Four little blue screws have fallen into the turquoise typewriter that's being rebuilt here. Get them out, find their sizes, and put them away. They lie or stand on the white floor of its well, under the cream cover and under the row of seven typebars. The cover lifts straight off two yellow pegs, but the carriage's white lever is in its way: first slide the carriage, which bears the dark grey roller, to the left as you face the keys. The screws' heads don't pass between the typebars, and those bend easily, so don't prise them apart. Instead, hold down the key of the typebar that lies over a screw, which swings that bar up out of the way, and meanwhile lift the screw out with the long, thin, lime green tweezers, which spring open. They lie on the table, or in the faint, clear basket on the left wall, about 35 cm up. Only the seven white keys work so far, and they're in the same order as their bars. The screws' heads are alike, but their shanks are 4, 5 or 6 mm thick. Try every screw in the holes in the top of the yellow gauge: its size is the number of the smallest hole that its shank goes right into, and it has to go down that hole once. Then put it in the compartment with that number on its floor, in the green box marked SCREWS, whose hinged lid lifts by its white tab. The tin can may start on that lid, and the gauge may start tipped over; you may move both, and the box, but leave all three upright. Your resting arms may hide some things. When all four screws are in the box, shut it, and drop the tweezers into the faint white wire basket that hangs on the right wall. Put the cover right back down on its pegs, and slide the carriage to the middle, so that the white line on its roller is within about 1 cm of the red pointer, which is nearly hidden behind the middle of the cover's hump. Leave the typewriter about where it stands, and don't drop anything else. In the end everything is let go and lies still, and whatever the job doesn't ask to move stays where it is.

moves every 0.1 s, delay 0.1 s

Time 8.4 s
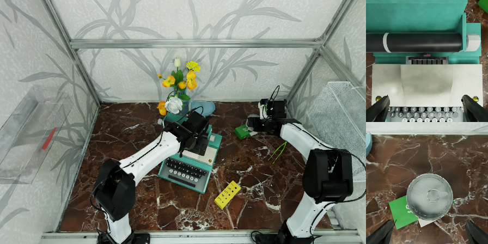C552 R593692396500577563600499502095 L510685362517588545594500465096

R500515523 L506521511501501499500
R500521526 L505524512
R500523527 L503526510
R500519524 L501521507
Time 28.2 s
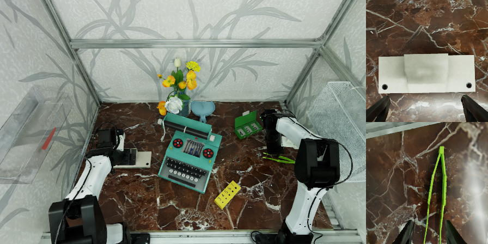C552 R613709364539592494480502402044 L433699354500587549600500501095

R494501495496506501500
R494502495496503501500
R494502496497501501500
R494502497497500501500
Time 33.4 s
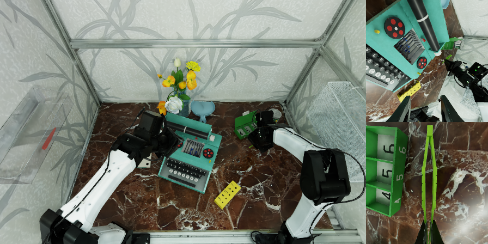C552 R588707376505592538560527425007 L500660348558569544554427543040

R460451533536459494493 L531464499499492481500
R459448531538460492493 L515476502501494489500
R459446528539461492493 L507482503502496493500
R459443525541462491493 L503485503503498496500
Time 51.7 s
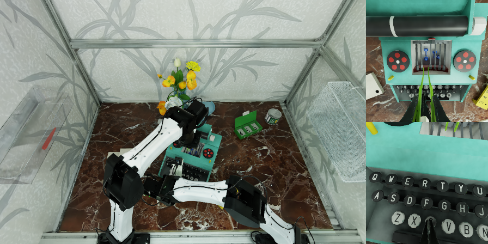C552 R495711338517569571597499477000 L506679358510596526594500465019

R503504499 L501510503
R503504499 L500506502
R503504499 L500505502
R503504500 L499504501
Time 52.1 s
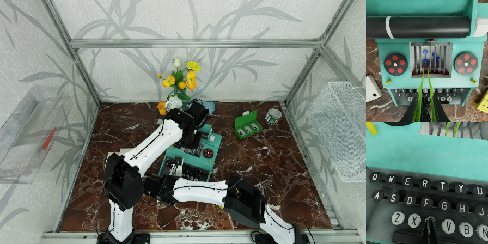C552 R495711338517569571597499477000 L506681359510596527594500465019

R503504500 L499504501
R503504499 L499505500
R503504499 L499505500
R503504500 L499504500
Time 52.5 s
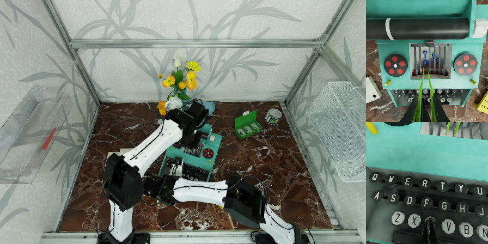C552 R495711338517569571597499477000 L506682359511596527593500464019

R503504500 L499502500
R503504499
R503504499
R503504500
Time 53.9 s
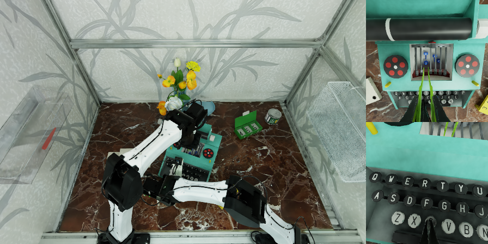C552 R495711338517569571597499477000 L506683359511595528593499464019

R503504499 L502516504
R503504500 L503516505
R503504499 L503515505
R503504499 L503516505
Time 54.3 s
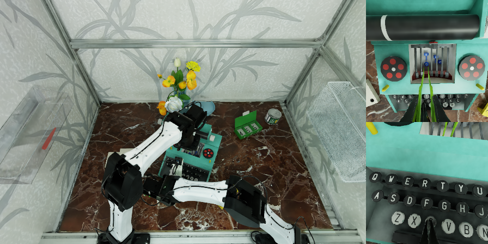C552 R495711338517569571597499477000 L506686360511595528593499464019

R503504499 L502514504
R503504499 L502513503
R503504500 L502511503
R503504499 L502510502
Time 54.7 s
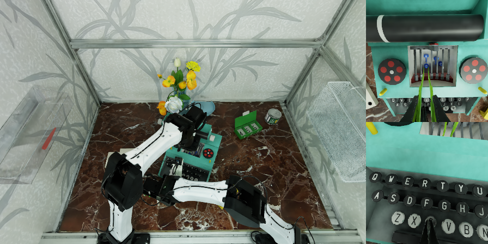C552 R495711338517569571597499477000 L506687360512595528593499464019

R503504499 L501510502
R503504499 L501510501
R503504500 L501510501
R503504499 L501509501
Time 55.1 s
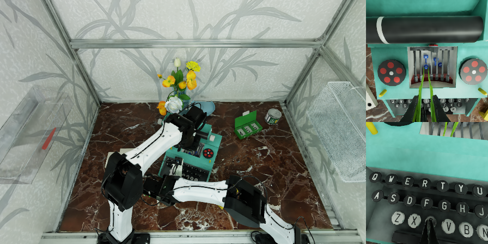C552 R495711338517569571597499477000 L506688361512595529593499464019

R503504499 L500509501
R503504499 L500507500
R503504500 L500503500
R503504499
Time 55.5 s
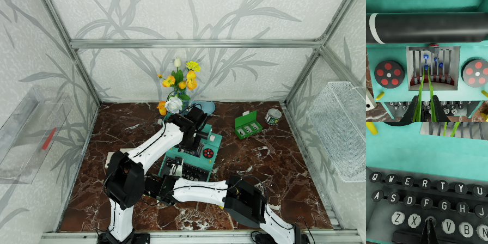C552 R495711338517569571597499477000 L506690361511596527593500464019

R503504499
R503504500
R503504499
R503504499 L500500500500500500494
R503504499 L500500500500500500494
R503504499
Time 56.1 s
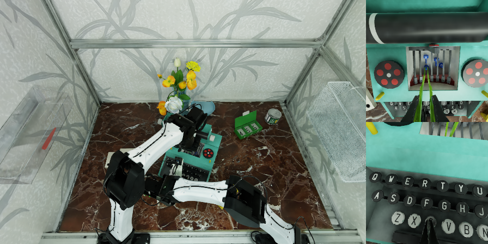C552 R495711338517569571597499477000 L506690361511596527593500464017

R503504499
R503504500
R503504500 L500500500500500500506
R503504499
R503504499
R503504499
R503504499
R503504500
R503504499
R503504499
R503504499
R503504499
R503504499
R503504500
R503504499
R503504499 L500498500
R503504499 L500497500
R503504499 L500492500500499501500
R503504500 L500488499
R503504500 L500483499
R503504499 L500479499
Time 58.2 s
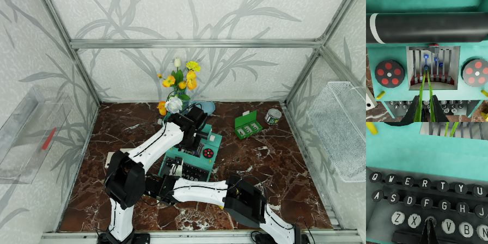C552 R495711338517569571597499477000 L506689361511596527593500464017

R503504499 L500478498
R503504500 L500478498
R503504499 L499479496
R503504499 L498478494
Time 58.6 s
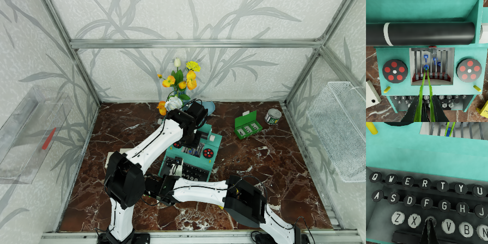C552 R495711338517569571597499477000 L507683361511595528593500464017

R503504500 L498470490
R503504499 L498462487499500500500
R503504499 L498458488499499492500
R503504500 L497461487497498484500
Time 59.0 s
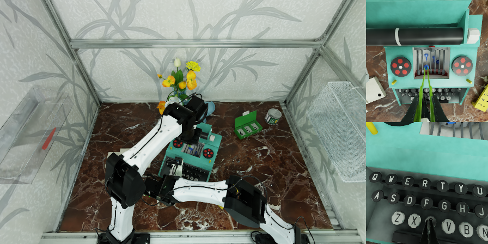C552 R495711338517569571597499477000 L506675361512595529593499464017

R503504500 L493469487495497474500
R503504499 L488466491496495464500
R503504499 L488464493497494458500
R503504499 L495462496498495455500
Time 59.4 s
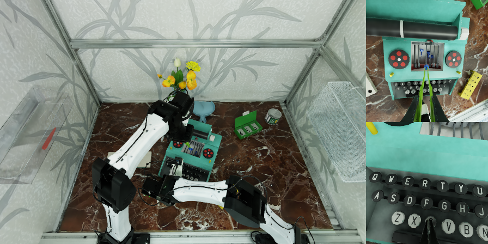C552 R495711338517569571597499477000 L501671358530593522593477471017

R503504499 L501463498499496454500
R503504499 L502464498499497454500
R503504499 L501462498499497453500
R503504499 L499458499500497453500
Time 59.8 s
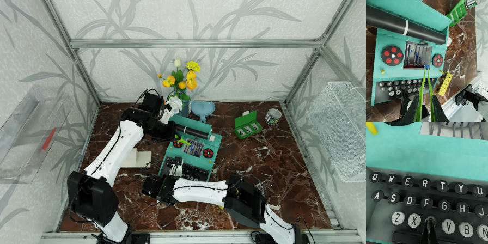C552 R495711338517569571597499477000 L495667358561576522579441485017

R503504500 L498456498501498453500
R503504499 L496456497502498454500
R504497499 L498458496503499461500
R504490499498500498500 L499458496504500467500
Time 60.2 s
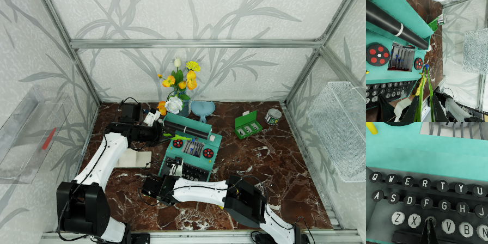C552 R495711338517569571597499477000 L491665359584548526550413498017

R500475501498497501500 L501457497506501472500
R497460503499494505500 L499460496506501474500
R499446509500485517500 L498462496506501477500
R499432512501476530500 L497463495507501479500
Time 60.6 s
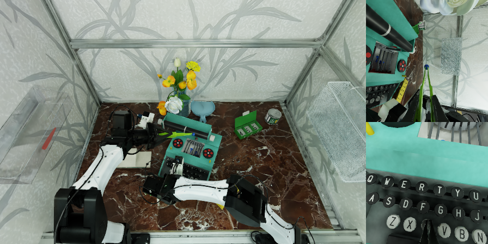C552 R497710339517570570598496480000 L489661359592525530526403504017

R499419516503470540500 L497463495508501481500
R504414523506469540500 L496464493508501482500
R489416524507466546500 L496468493507501485500
R478415517509462549500 L497473493506501487500
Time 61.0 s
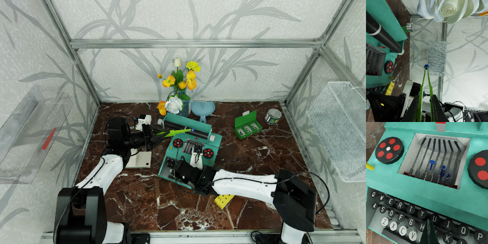C552 R510699344487573567598520498000 L487658359594509533507400506017

R477410514510460550500 L499478494506502492500
R479404512512460550500 L500483495505502495500
R482399511513460551500 L500485496506502497500
R486396505515459551500 L500488496505501499500
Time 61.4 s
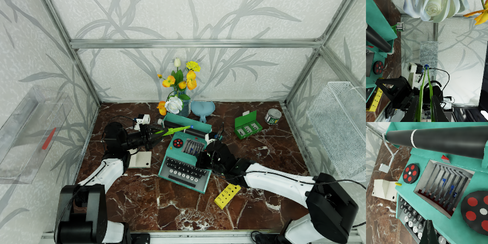C552 R515688352446561557582555518000 L487654358594501533499400505017

R490394501516458550500 L501491497504501499500
R494392497517457549500 L501493497503501500500
R497397496517459546500 L500493497503501500500
R501407496516461542500 L500495498
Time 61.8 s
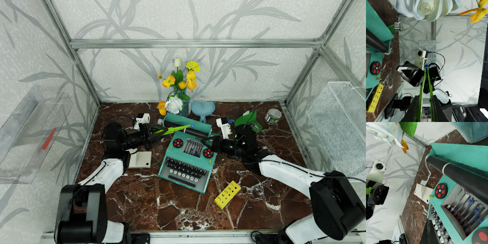C552 R520673361414530542545582535000 L487653358594499533498400503017

R490419493517470532531 L500495498
R481427490518478522531 L500495499
R477435484519484514520 L500496499
R477442483517488510500 L500496499
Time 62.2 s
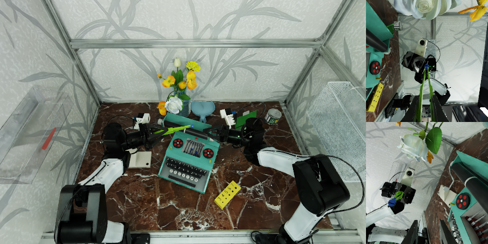C552 R521664366404505526516590540030 L487653358595499532498400502017

R483452484515491508500 L500497499
R488458487513493506500 L500498500
R491460488513493506500
R491461488513494506500
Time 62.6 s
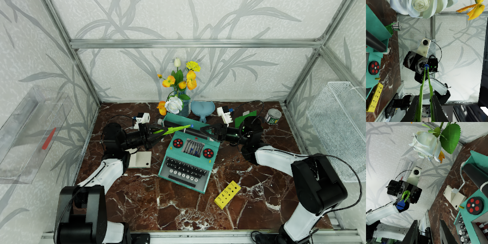C552 R518661365403502523512589543030 L487652357595499532498400501017

R491461488513494506500
R491461488513494506500
R493464489512494505500
R496472491510496504500
R499481494506498503500
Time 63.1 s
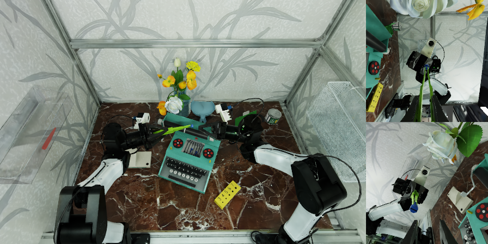C552 R516655364402497518507586550030 L487652357595499532498400501017

R501488496504500502500
R501493498
R501497499
hold
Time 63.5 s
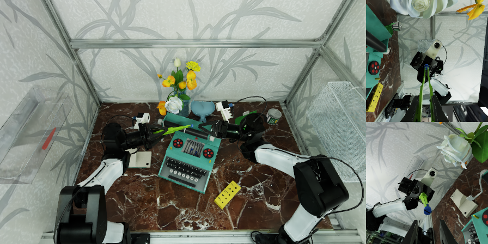C552 R516651362402494517504584555030 L487652357595499532498400501017

R500503501
R500504501
R500504500
R500504500
R500504500
R500504500
R500504501
R500504501
R497503501
R494503502
R489502503
R485501505
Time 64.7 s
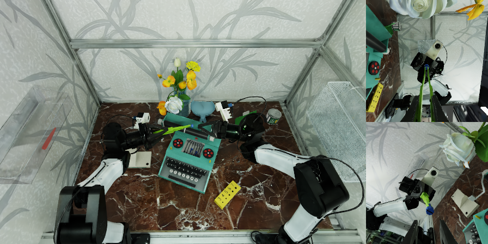C552 R515651361401494516503584555030 L487652357595499532498400501017

R484500508
R485500510
R489503511
R492505511
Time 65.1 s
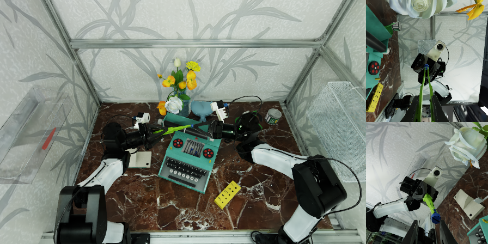C552 R510649361401493515503584555030 L487652358595499532498400501017

R494505510
R495505509
R496505508
R496505508
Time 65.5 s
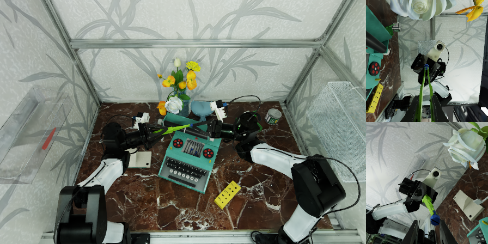C552 R510649361401494516503584555030 L486652358594499533498400501017

R496505506
R499503504
R501500502
R501498501
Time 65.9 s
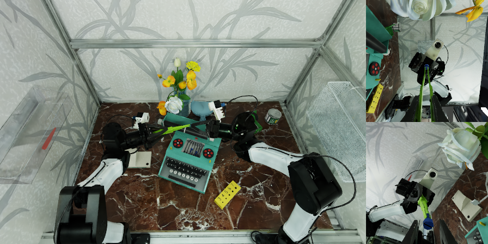C552 R508651363402495517504584554030 L486652358594499533498400501017

R501498501
hold
hold
hold
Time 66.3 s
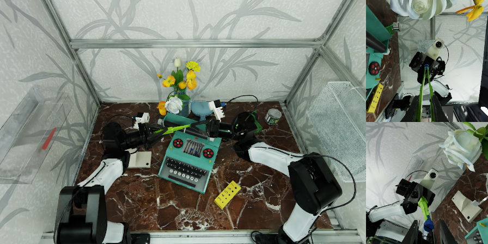C552 R508651363402494517504584554030 L486652358595499533498400501017

hold
R501500500500500500477
R500500500500499500477
R500500500500499500488
R500500499500499500495
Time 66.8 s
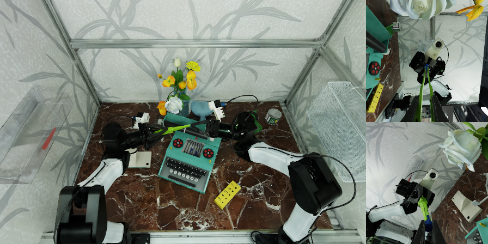C552 R508651363402494517504584554012 L486652358595499533498400501017

hold
hold
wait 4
L500500500500500500514
hold
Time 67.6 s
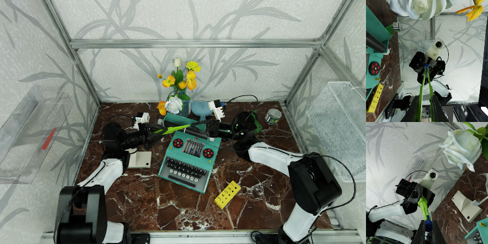C552 R508651363402494517504584554012 L486652358595499533498400501019

L500500500500500500496
L500500500500500500488
L500500500500500500493
hold
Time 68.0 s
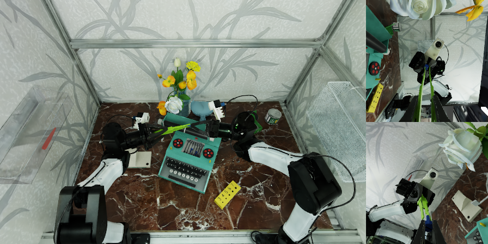C552 R508651363401494516504584554012 L486652358595499533498400501020

hold
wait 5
R505501500
R510502499500500499490
R520510493500499494490
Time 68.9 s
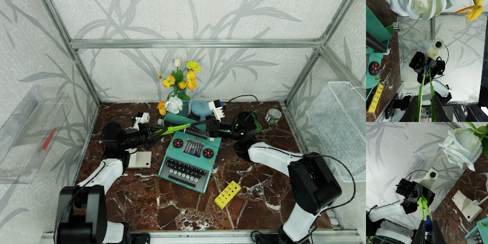C552 R508651363401494516504584554012 L486652358595499533498400501020

R529518488500499489490
R529525480499499483490 L501504500500500503500
R524527475500498480490 L502507500500501507500
R518530471500497477490 L503508499500501509500
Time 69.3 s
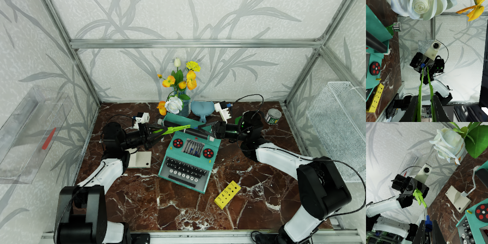C552 R516654362402503517512583554012 L486653358595500533500400501019

R518536470500497476490 L504508497501501511500
R524546463499497468490 L507509493502502514500
R530550458500497462490 L508510493503503518500
R535551454501497457490 L508512493502502521500
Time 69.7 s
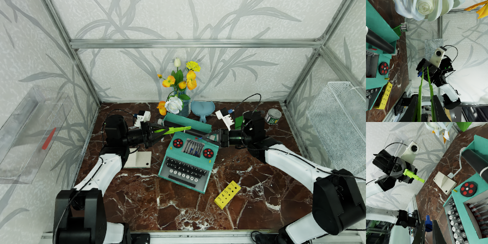C552 R521662354405526515530578555012 L488654359595509531510401499019

R539551451501496455490 L507517493501502524500
R540553449500496454490 L508525491501503531500
R541554448500496453490 L510530490501504538500
R543551450500496453490 L510534491501504543500
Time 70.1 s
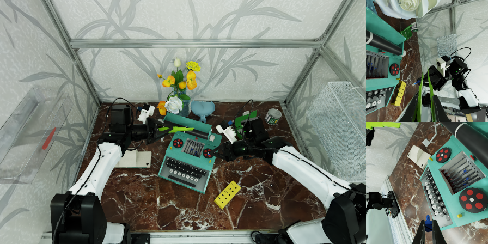C552 R530675343422561515557559557012 L491652359591528529533406490019

R545549451501497453490 L508536491501504546500
R547551451501498453490 L504536491502503547500
R550552451500499453490 L502534493502503548500
R548550454500499456490 L500532493503502548500
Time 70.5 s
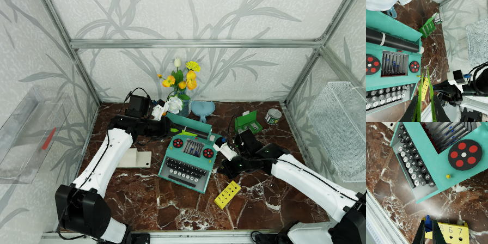C552 R537687330453587514573529562012 L498657358575560527566427479019

R546546458501499459490 L498529495504502548500
R536540470500500471490 L496528495504501548500
R526536482500501482490 L495525496505501548500
R521528491499503489490 L496524497505501544500
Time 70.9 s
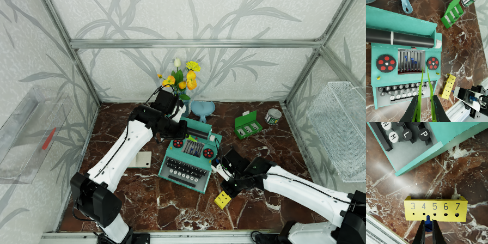C552 R544700318483598513575504566012 L504662357546584529587462469019

R516522493498502492490 L496523498505501541500
R512514494498502495490 L492524501503500529500
R511510493498501496490 L489523503501498518500
R512509492498501495490 L486519502500497511500
